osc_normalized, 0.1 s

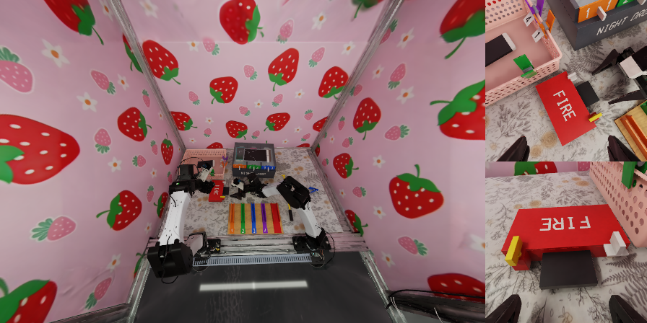R 327 143 30, 9 92 -38, 99 -11 -4, 82. L 293 274 206, 56 -32 -76, -50 -86 0, 72. Camera -119 87 893, 63 -2 -77, -3 -100 0

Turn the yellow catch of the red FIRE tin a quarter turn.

[0.000, 0.000, 0.000, 0.000, 0.000, 0.000, -0.77, 0.000, 0.000, 0.000, 0.000, 0.000, 0.000, -0.54]
